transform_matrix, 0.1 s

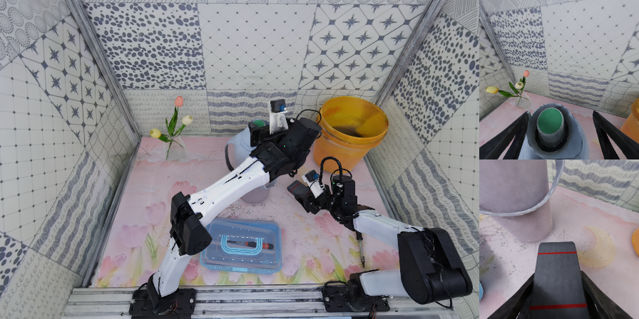R 342 -184 96, 64 51 -57, 63 -78 0, 53. L 417 -19 392, 94 32 -15, 32 -95 -2, 87. Camera -133 69 885, 63 -1 -77, -1 -100 0
right matrix: 0.441 0.628 0.642 0.342 0.361 -0.778 0.514 -0.184 0.822 0.005 -0.570 0.096; gripper: 0.053
left matrix: 0.150 0.318 0.936 0.417 0.032 -0.948 0.317 -0.019 0.988 -0.018 -0.152 0.392; gripper: 0.087

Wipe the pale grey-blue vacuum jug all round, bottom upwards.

right matrix: 0.440 0.628 0.641 0.342 0.361 -0.778 0.515 -0.184 0.822 0.005 -0.569 0.096; gripper: 0.041
left matrix: 0.168 0.349 0.922 0.399 0.058 -0.937 0.344 -0.008 0.984 -0.005 -0.177 0.386
